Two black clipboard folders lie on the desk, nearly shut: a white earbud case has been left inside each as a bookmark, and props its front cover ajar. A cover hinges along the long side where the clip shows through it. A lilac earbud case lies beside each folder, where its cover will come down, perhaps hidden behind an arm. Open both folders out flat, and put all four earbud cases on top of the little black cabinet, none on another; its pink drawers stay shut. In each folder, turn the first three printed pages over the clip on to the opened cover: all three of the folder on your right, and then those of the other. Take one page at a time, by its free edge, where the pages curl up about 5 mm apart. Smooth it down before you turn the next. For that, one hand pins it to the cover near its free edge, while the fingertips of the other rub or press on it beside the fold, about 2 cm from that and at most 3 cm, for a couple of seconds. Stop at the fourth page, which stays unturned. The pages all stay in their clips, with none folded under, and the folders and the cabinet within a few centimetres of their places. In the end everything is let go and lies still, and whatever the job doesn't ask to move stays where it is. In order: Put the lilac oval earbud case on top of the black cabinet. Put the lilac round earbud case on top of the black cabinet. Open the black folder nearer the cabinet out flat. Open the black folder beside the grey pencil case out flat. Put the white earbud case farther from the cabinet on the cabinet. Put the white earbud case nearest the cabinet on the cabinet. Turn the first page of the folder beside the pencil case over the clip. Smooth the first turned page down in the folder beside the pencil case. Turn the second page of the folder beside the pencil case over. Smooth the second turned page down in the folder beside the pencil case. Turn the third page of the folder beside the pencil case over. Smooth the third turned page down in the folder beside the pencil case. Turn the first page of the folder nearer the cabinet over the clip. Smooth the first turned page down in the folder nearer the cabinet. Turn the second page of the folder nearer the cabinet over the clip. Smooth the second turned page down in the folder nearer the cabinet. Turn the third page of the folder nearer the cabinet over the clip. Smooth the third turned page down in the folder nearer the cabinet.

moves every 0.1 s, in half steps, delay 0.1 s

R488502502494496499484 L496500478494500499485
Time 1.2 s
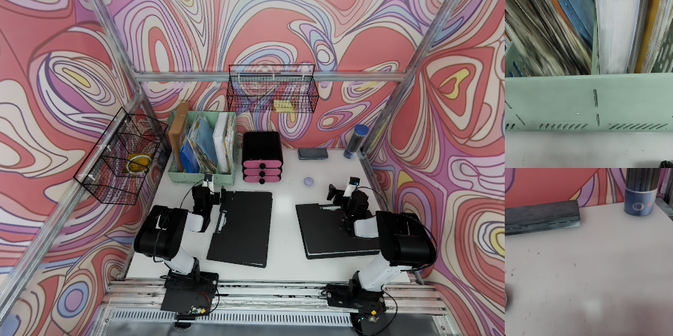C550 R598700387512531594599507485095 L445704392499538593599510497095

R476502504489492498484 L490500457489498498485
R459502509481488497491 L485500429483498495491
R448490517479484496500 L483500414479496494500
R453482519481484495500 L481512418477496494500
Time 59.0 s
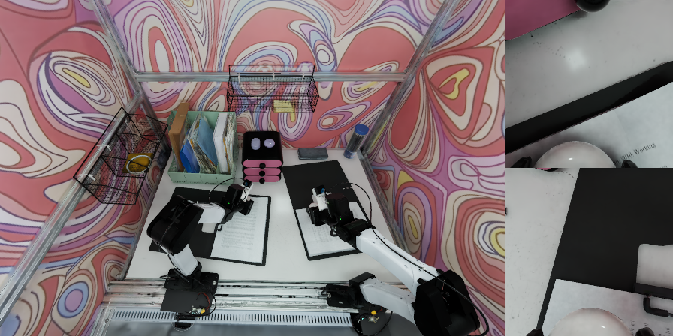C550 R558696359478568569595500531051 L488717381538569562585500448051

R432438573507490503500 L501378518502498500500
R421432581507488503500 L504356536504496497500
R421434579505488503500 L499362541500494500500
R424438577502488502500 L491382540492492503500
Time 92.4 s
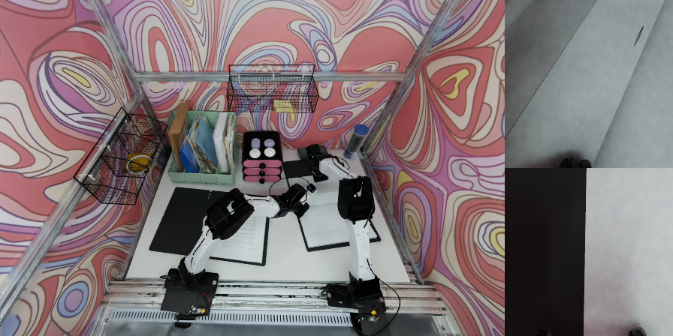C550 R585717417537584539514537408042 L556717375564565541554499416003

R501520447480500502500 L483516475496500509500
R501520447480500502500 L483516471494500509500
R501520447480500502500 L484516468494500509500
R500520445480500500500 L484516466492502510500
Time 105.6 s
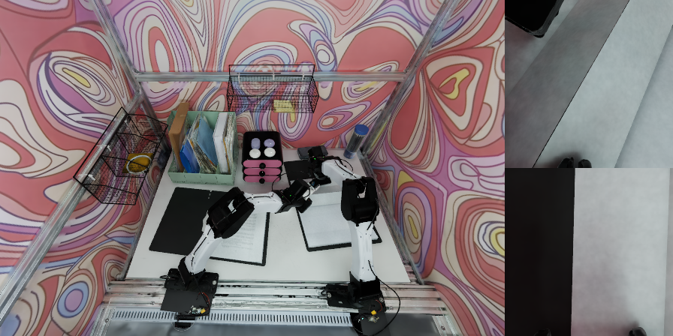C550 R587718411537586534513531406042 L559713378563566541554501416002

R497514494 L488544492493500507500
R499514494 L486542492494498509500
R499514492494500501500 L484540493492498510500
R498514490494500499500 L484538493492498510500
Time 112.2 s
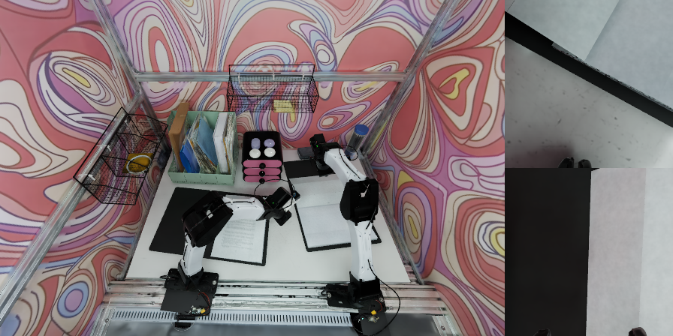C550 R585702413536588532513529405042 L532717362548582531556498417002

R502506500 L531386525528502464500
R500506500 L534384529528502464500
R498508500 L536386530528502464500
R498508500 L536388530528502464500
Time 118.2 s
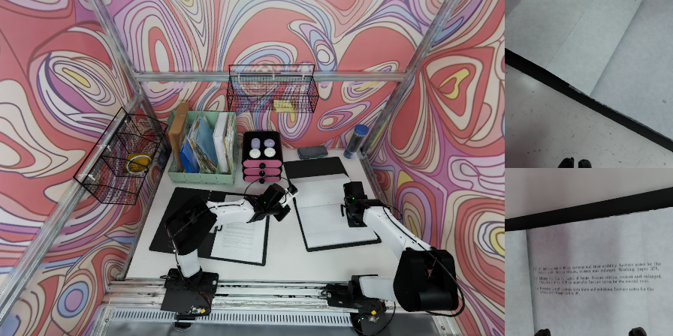C550 R605703348539586532501535406043 L532703364561568540555500417002

R517482448508498499500
R517490450508498499500
R519504446508498499500
R521512435510498498500
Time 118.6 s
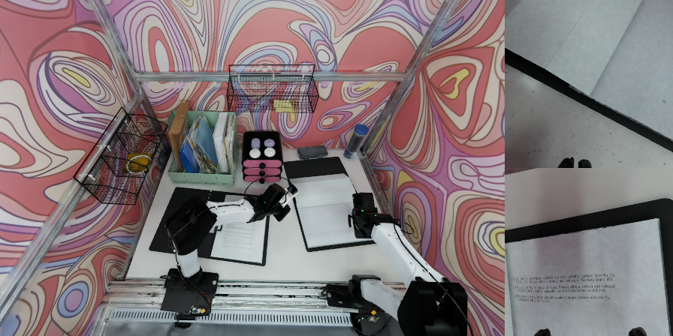C550 R608703338539585534499537407043 L532703364561568540555500417002

R513518461514496498500
R504524489516494497500
R501528508516494497500
R501518516520494496500
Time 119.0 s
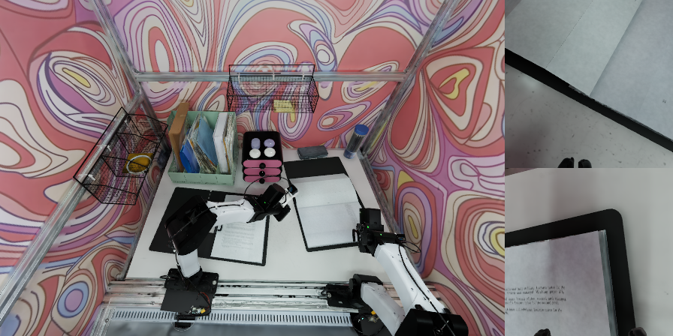C550 R609710329539585535498539408043 L532703364561568540555500417002

R504504524522496496500
R505496528522496496500
R505496528518496497500
R503496526516496497500
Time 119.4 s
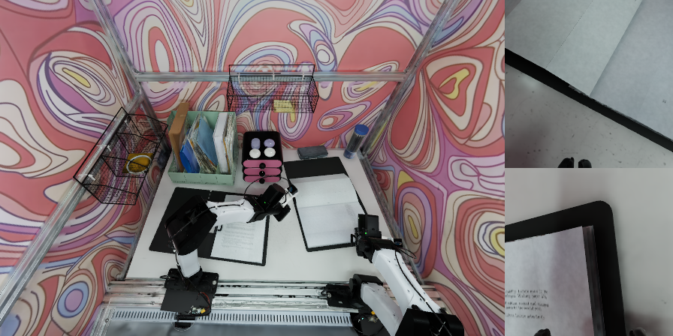C550 R610714330539583539499543410043 L532703364561568540555500417002

R502498524513496496500
R502500522511496496500
R504496520509498496500
R504490520509498496500
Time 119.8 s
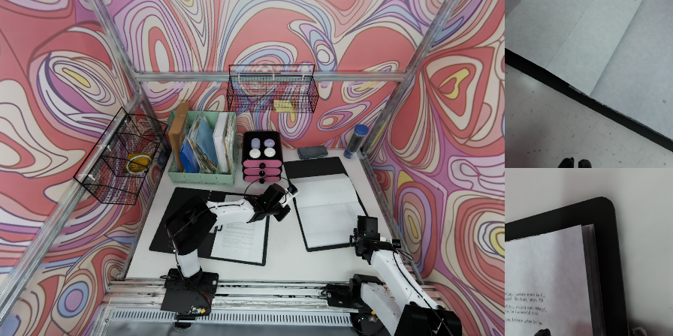C550 R610716331539583541499545411043 L532703364561568540555500417002

R504486520509498496500
R503484518509498496500
R504486513508498497500
R504486513508498497500
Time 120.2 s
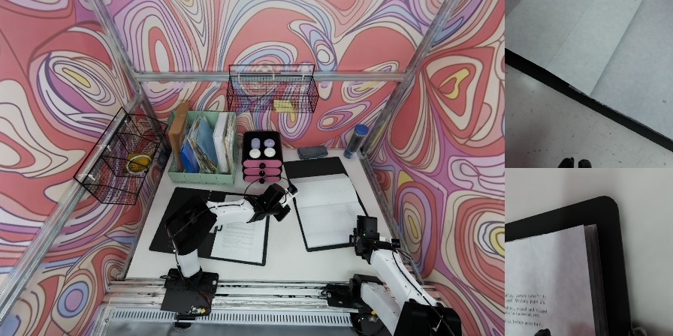C550 R610716331539582541499546411043 L532703364561568540555500417002

R504488511508498497500
R502488510506498497500
R501492506
R500496502
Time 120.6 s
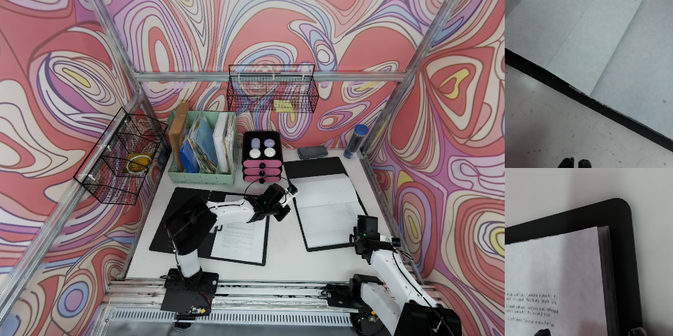C550 R610715333540581544500548412043 L532703364561568540555500417002

R502496502
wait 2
R489498506500494500500
R477498510500488500500
R468498514500482500500
R464498513500482500500
R464498513500482500500
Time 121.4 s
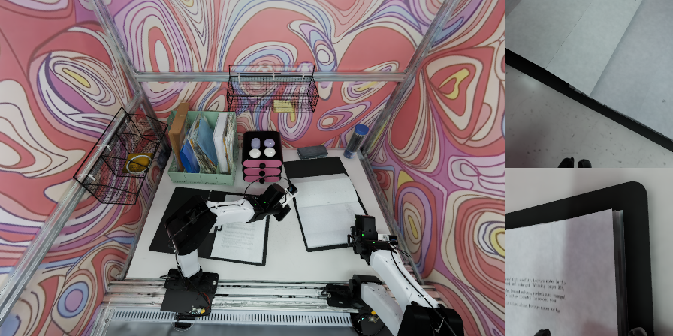C550 R606715335536580547507548413043 L532703364561568540555500417002

R464498513500482500500
R467496510500490500500
R469494510500498500500
R475492509
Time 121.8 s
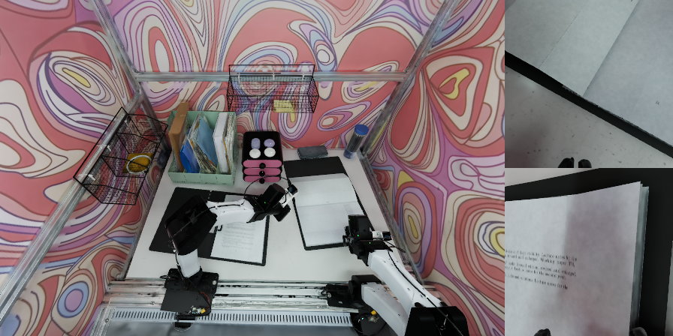C550 R601715336533580550515548413043 L532703364561568540555500417002

R485492509503508504500
R489490508503512504500
R487492506503512504500
R483490509501510504500
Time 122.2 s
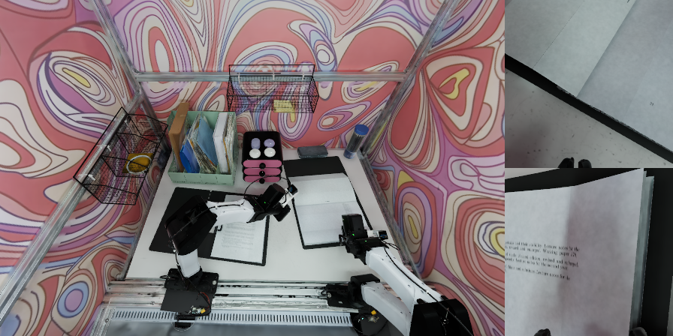C550 R598715337534580549514547413043 L532703364561568540555500417002

R483490509503510504500
R487492506502510502500
R492494503502508502500
R498494502500508502500
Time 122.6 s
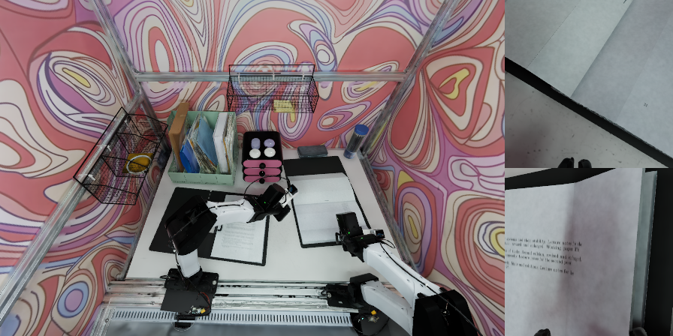C550 R596714338535580549512548413043 L532703364561568540555500417002

R500494502500506502500
R500496502
hold
hold
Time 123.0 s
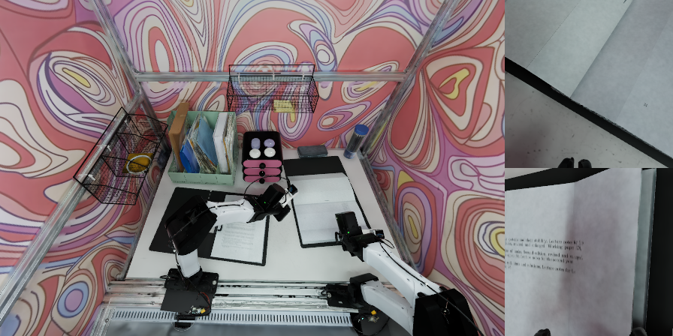C550 R596713338535580549511548413043 L532703364561568540555500417002

hold
hold
hold
hold
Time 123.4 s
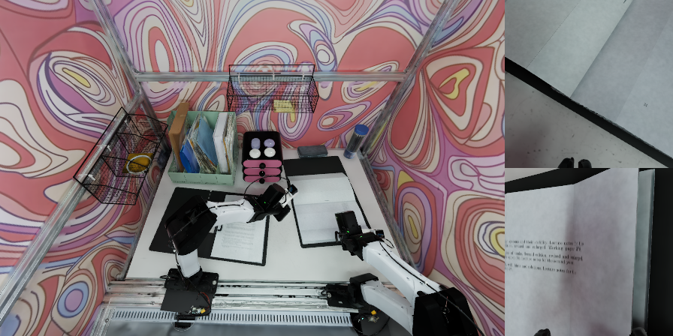C550 R596713338535580548509549413043 L532703364561568540555500417002

hold
R500492502
R499486506
R500480510
R500480512
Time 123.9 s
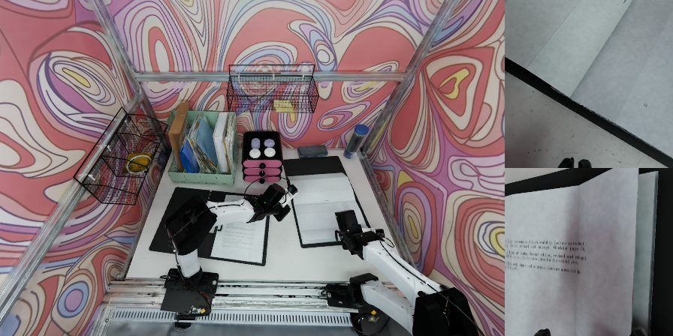C550 R596712339536580549509549413043 L532703364561568540555500417002

R499490506
hold
R503504493
R503504493
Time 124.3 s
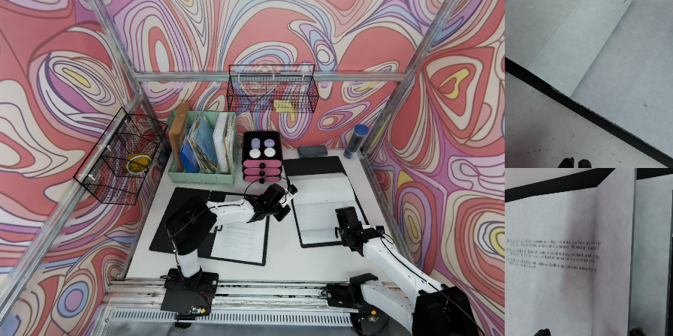C550 R595709340535579549509550414043 L532703364561568540555500417002

R501504496
R502502498
hold
hold
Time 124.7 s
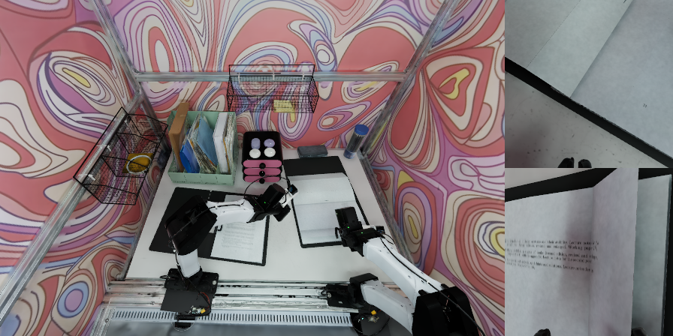C550 R595709340536580549509549413043 L532703364561568540555500417002

hold
hold
R498504500500500500460
R498504502500502500460
R499504506500502502478
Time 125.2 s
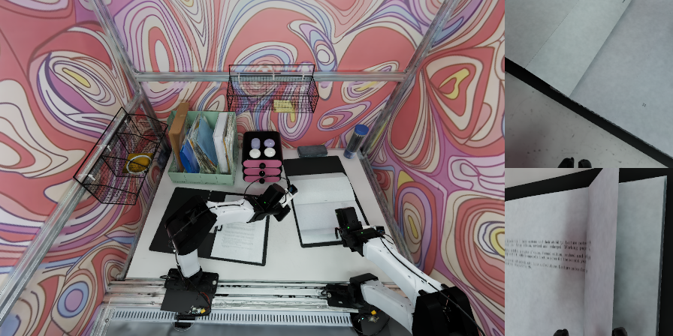C550 R596709340536580549510549413012 L532703364561568540555500417002

R501508506
R501510504498504500500
R499512504
R500514502498504500499
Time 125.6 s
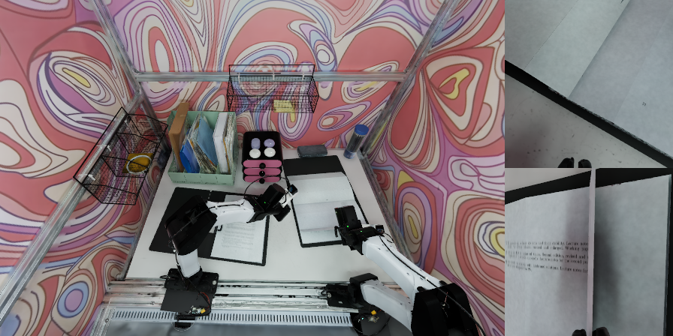C550 R595709341536579549509549413002 L532703364561568540555500417002

R502516500498506500499
R506514489
R511514480498502500499
R517512469
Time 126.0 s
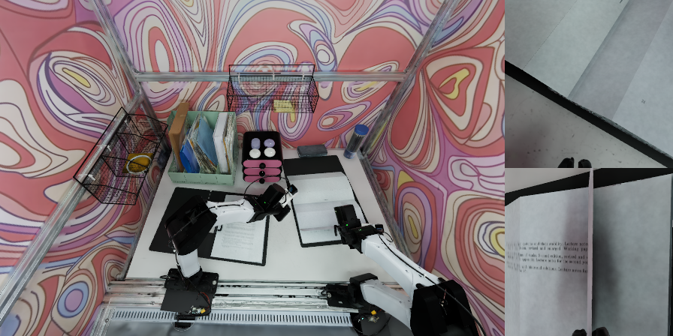C550 R595709342536579549508550414001 L532703364561568540555500417002

R517512460496498501499
R517512460494496499499
R514512463494496499499
R508514468494496499499
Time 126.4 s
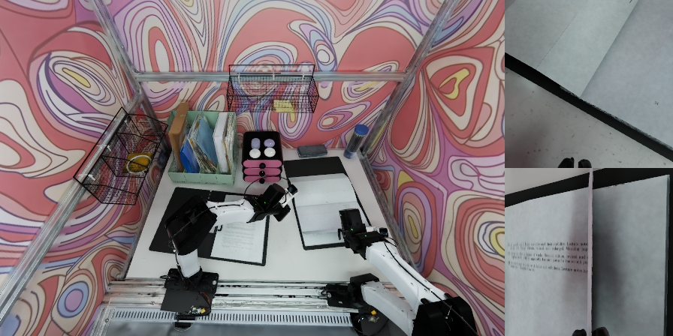C550 R598709338536579550508551414001 L532703364561568540555500417002

R508514468494496499499
R509514470494496499499
R509512470494496499499
R508514474494496499499
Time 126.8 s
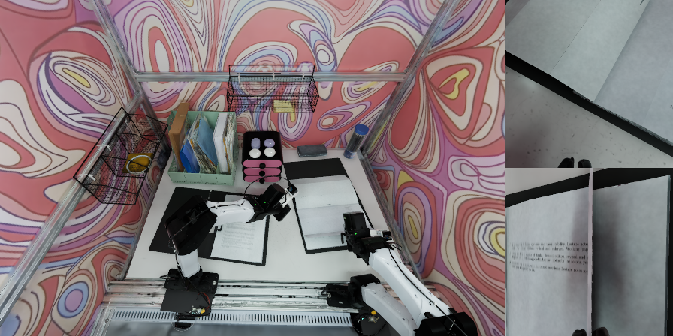C550 R599708335535579550509551414001 L532703364561568540555500417002

R504514479494496499499
R501516484494496501499
R500514488494498501499
R500514490
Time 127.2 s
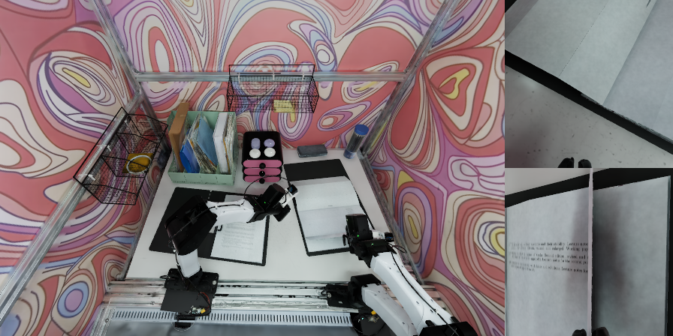C550 R600708334535579550510550414001 L532703364561568540555500417002

R498514490
R498514490
R499512492
R499508494
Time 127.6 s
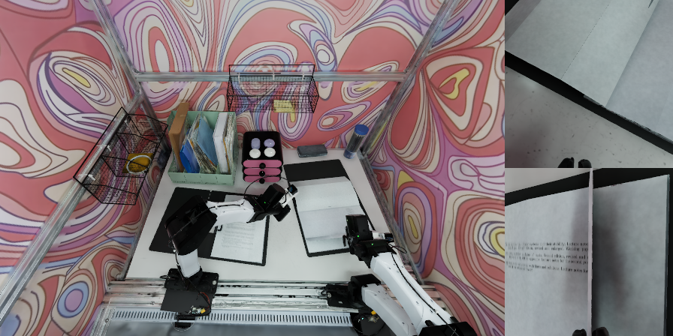C550 R600709333535580550510549414001 L532703364561568540555500417002

R499508494
R499508494
R499508494
R499506496
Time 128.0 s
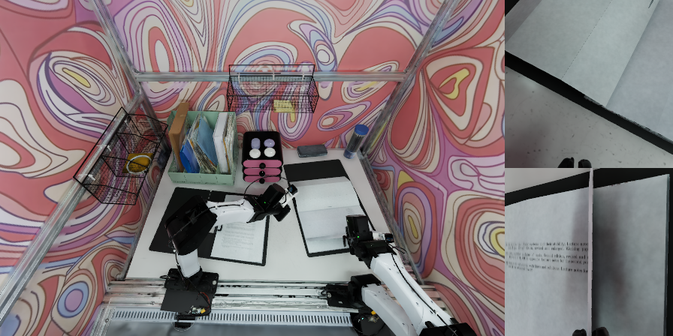C550 R600709333535579550510550414001 L532703364561568540555500417002

R499506496
R499506496
R499506496
R497504496
R515502491504502501540
R530500488510506500540
R540500487512510500529
R537484502518508497505
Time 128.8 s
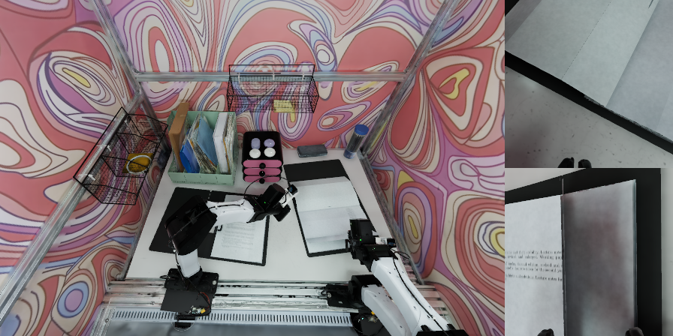C550 R603713329535581547507547412040 L532703364561568540555500417002

R530482507518506497500
R524480512518504497500
R519478517517502495500
R518478523517502495500
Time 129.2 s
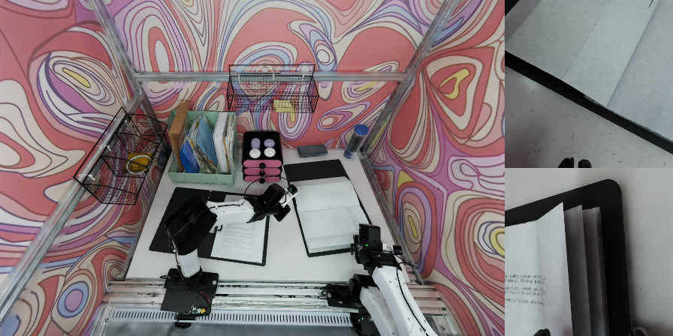C550 R607715325536581547502549413043 L532703364561568540555500417002

R519480525517502495500
R521482525517504495500
R521480527517506493500
R519476529519504493500
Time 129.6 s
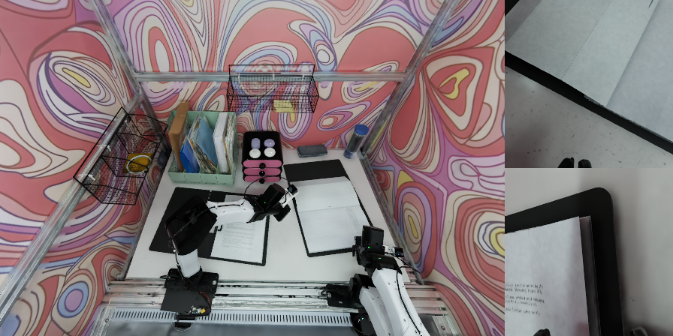C550 R609717325536581547500550414043 L532703364561568540555500417002

R515472530517504493500
R515470528517504493500
R513468528517502493500
R513468526515502493500
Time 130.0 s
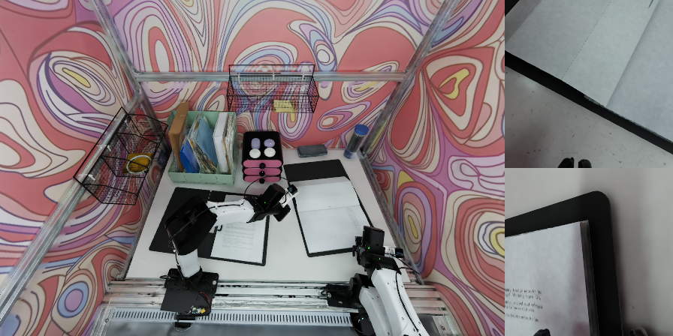C550 R609717325537580548500551414043 L532703364561568540555500417002

R513470526515502493500
R510472523513502494500
R509476519511502494500
R508480513507502495500
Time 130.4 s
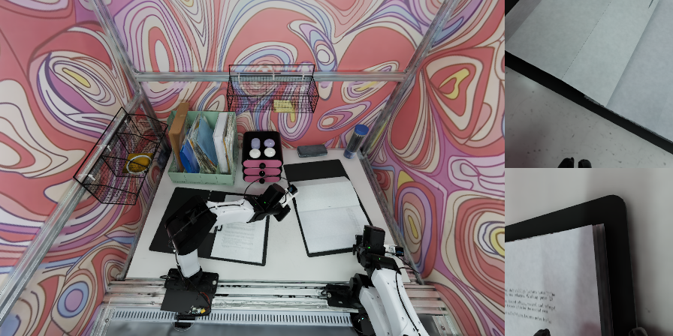C550 R610716327537578551501554416043 L532703364561568540555500417002

R507484507506502497500
R505486505
R502492502
hold
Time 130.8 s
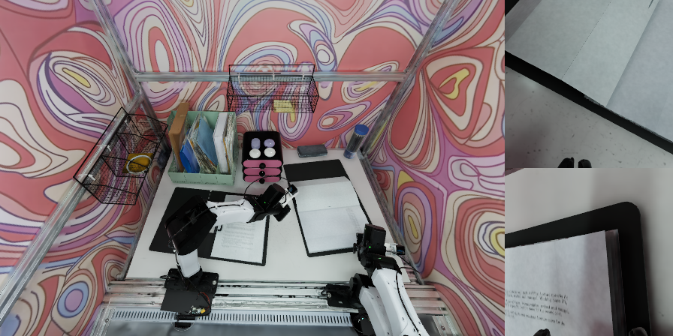C550 R611714328539576553501557418043 L532703364561568540555500417002

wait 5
R490502502498496500500
R481502507498490500500
R475502510498486500500
R472500513500484500500
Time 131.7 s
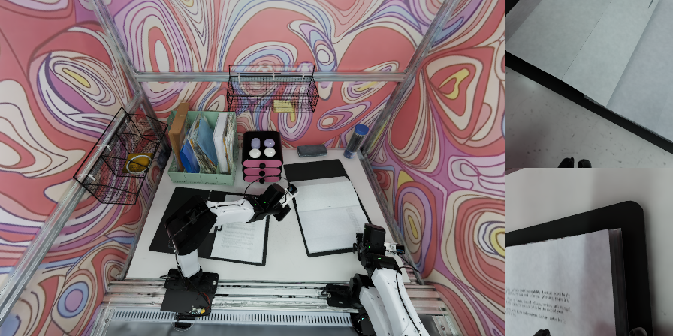C550 R610714329538576553503556417043 L532703364561568540555500417002

R470498512500484500500
R470500512500484500500
R468496512500490500500
R466492512
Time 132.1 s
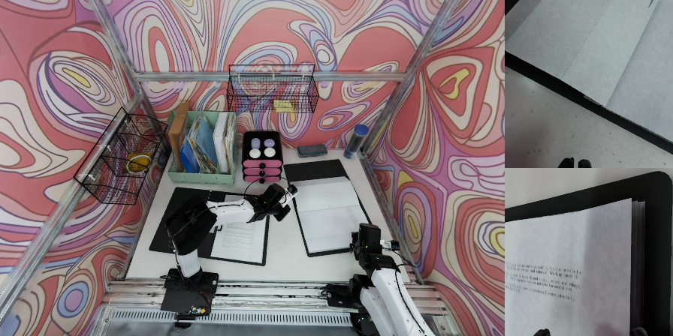C550 R605714331534576556511556418043 L532703364561568540555500417002

R466490512500502502500
R475492509500508502500
R484496503500512502500
R492498499500512502500
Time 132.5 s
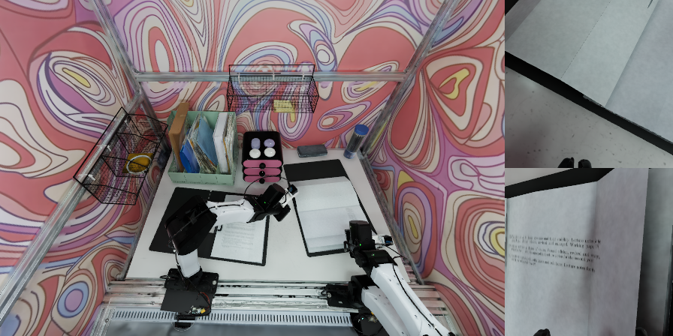C550 R599711333532575558514556419043 L532703364561568540555500417002

R494498499500512502500
R492498499500510502500
R486500500500508502500
R486500500500508502500
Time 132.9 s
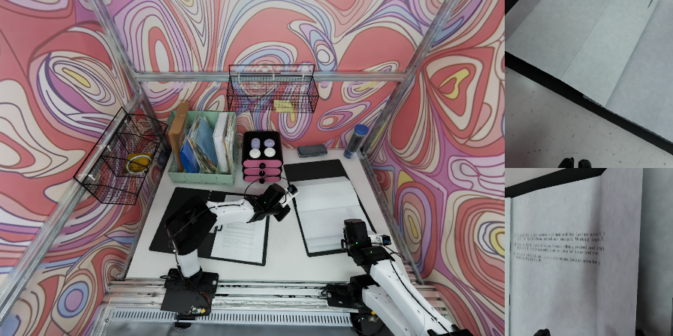C550 R598711334533575557512557419043 L532703364561568540555500417002

R490500500498508502500
R497500496498508500500
R501502496500506500500
R501506494
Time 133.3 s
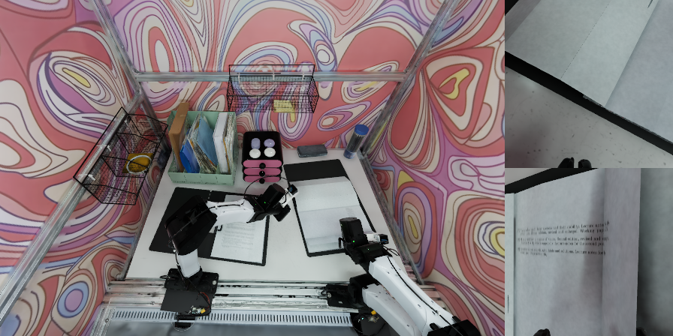C550 R596710335534575557511557418043 L532703364561568540555500417002

R501508494
R499508494
R499508494
R501508494
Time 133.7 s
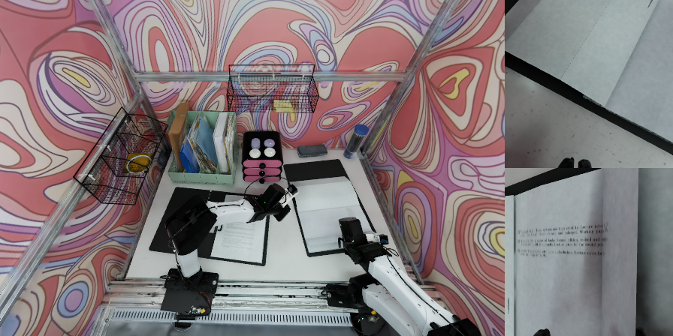C550 R596710335534575557510557418043 L532703364561568540555500417002

R501508494
R501508494
R501508496
R501506496
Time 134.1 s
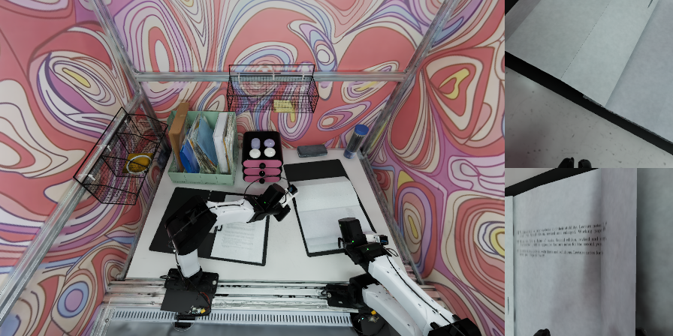C550 R596710334535575556509557418043 L532703364561568540555500417002

R500504498
hold
hold
R500502498500500500462
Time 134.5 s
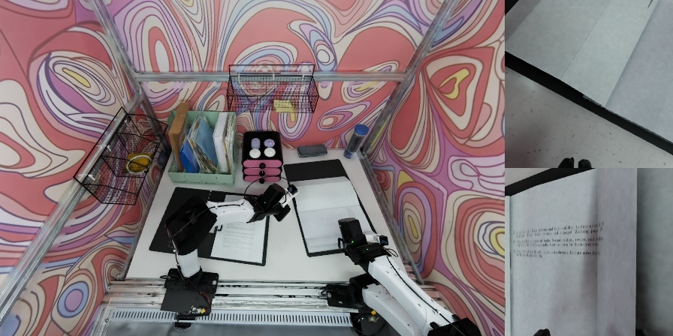C550 R596711334535575556509556418043 L532703364561568540555500417002

R499502496500500500462
R499502496500500500481
R501500494
R501492494502500502500
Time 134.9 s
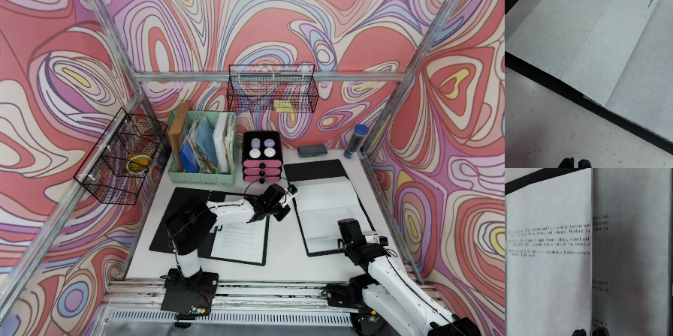C550 R596711333535576555510555417001 L532703364561568540555500417002

R501486492506500501500
R499468492
R499452492
R499434506494500499500
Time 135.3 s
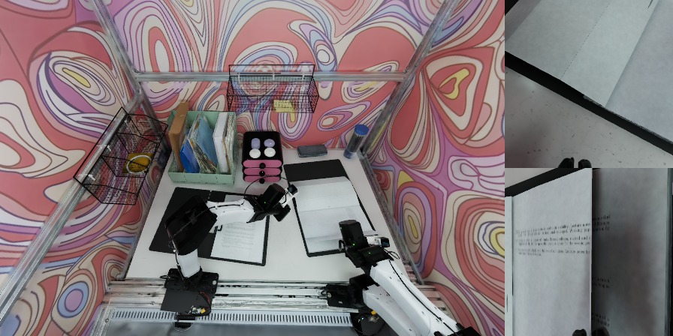C550 R596709332534575557509558419001 L532703364561568540555500417002

R500418522487500498500
R497412541484500499500
R495416552482500499500
R490422569480498500500
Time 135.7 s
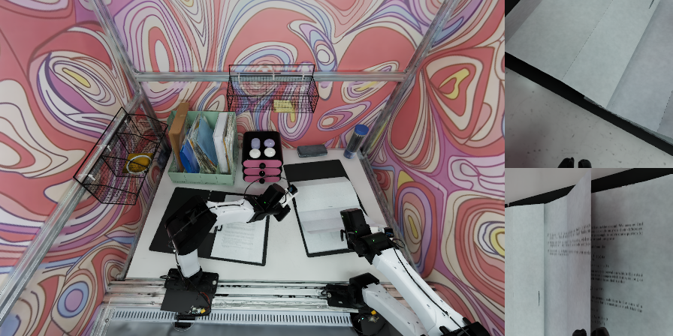C550 R595695338536578552509552415001 L532703364561568540555500417002

R489426583478496500500
R487442588476496500500
R487460584476496500500
R487474575474496501500
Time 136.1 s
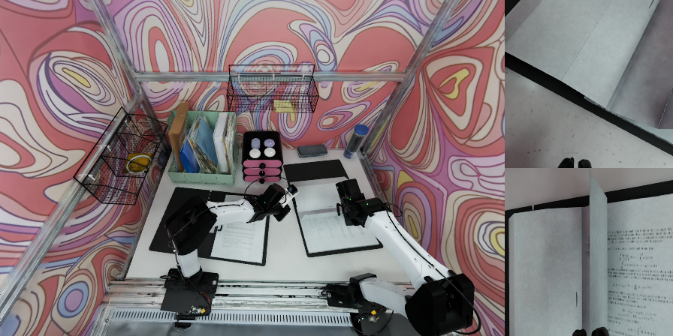C550 R594686352538582544509543410001 L532703364561568540555500417002

R490486546480494504500
R491492550480496504500
R491498550478496504500
R491500561476496502500
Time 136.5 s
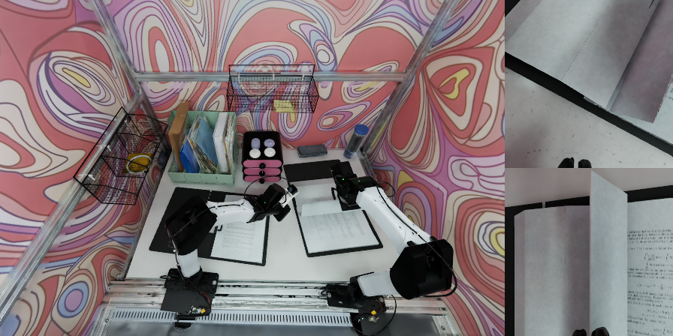C550 R592684362539585535510534406001 L532703364561568540555500417002

R489502553478496502500
R493500530482496503500
R494498521484496503500
R495502517487496504500
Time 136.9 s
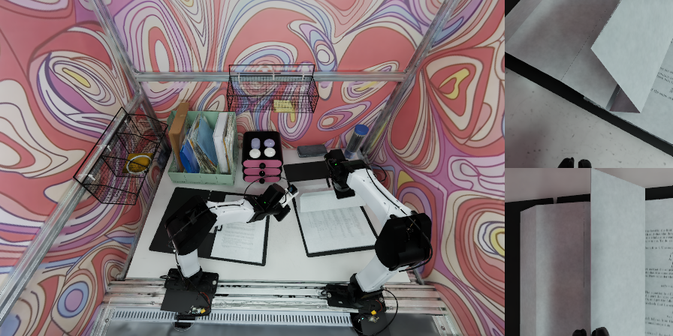C550 R591684372540587528511526404001 L532703364561568540555500417002

R497504519487498504500
R497506517489498504500
R497504515489498504500
R499504514489498504500
